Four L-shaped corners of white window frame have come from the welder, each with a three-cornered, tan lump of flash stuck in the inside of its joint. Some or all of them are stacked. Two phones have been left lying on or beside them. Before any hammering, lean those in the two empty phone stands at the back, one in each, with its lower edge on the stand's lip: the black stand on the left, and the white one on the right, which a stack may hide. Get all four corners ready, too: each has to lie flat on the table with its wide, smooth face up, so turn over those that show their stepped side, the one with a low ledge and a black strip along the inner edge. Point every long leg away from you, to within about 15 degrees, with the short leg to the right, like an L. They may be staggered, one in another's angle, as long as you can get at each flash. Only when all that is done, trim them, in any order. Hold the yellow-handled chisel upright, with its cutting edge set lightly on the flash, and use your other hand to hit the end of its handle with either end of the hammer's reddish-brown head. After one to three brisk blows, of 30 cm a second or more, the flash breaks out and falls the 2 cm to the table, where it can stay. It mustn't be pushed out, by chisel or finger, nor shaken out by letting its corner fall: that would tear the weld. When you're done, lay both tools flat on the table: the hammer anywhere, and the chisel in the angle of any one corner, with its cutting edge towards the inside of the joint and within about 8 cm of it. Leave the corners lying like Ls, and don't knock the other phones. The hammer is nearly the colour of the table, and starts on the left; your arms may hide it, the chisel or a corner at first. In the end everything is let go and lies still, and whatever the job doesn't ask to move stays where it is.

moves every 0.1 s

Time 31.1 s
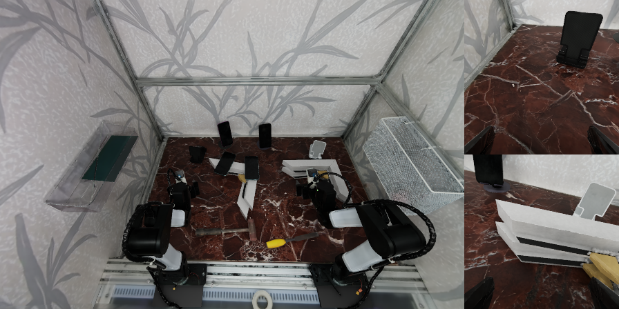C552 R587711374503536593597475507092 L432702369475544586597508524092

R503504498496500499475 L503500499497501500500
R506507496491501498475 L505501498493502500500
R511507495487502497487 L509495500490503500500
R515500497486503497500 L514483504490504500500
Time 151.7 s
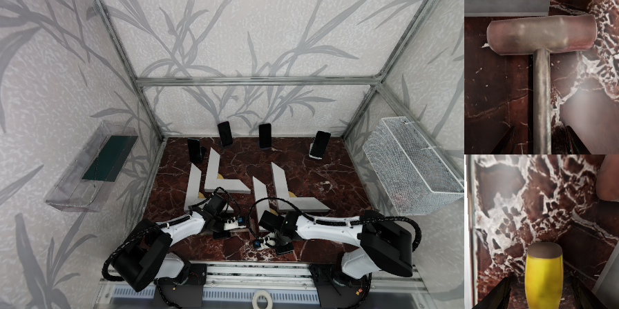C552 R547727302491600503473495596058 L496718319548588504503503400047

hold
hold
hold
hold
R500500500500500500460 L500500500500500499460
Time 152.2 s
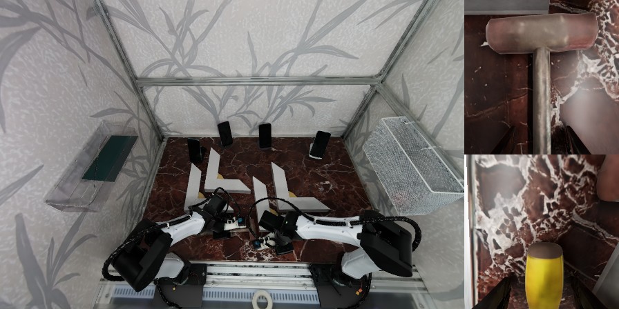C552 R547727302491600502473495596049 L496719319548588504503503400036

R500500500500500500460 L500499500500500499460
R500500500500500500471 L500499500500500500476
R500500500500500499481 L500499500500500500486
R500500500500500499481 L500499500500500500486
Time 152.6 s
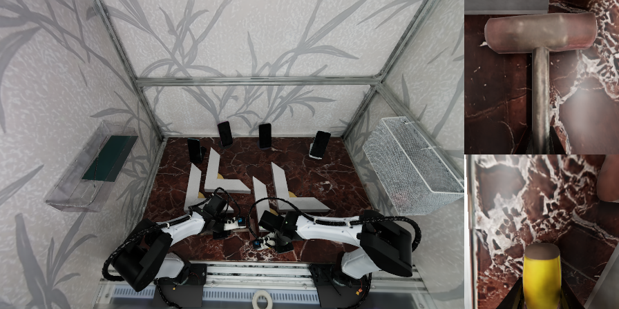C552 R547727302491600502473495596030 L496719319548588504503503400015

R500499500500500500481 L500499501500500500486
R502490499500500499490
R504480499499500498490
R504466498
R502454499
R501443502502500503490
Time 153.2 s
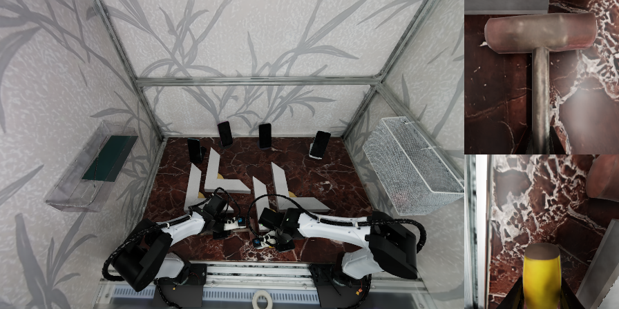C552 R547719302492600502473496596030 L496719319548588504503503400015

R503439504502501504490
R507433511503503510490
R511429517503505516490
R515425524504506526490
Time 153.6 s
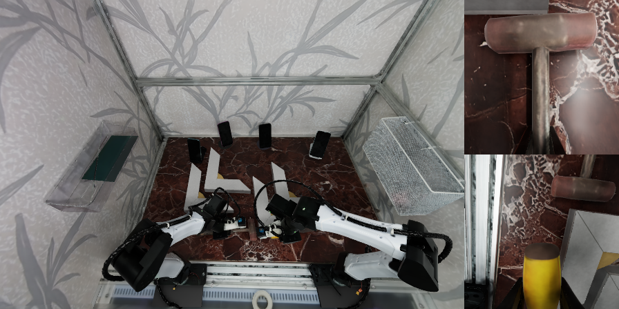C552 R547700307480598505480491597030 L496719319548588504503503400015

R514424526504506533490
R513429528505506538490
R508432529506505540490
R505436531509503542490 L499492498499500500490
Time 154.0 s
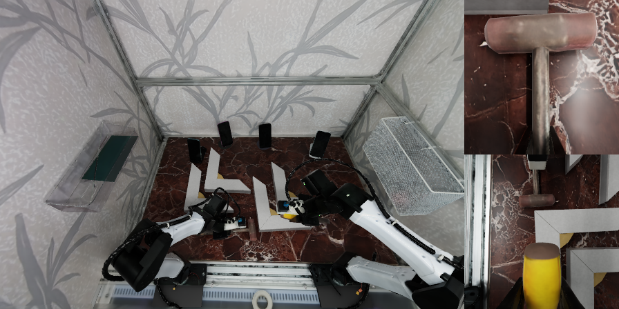C552 R553683318450585514501484599030 L496719318548588504503502400015

R502436533512503543490 L498484496498500501490
R501432538517502544490 L497471495
R501429542522502544490 L499460496498500500490
R504433543523504541490 L508444505504501496490
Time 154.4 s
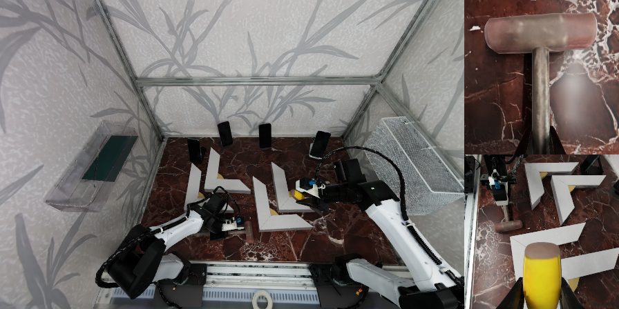C552 R557670332426560530523480595030 L492715315540592499504497400015

R506436542522505539490 L518432515510502490490
R506447534519504533490 L529422525519504486490
R505452528517504529490 L536417529525506484490
R503457520515502525490 L542414533532508484490
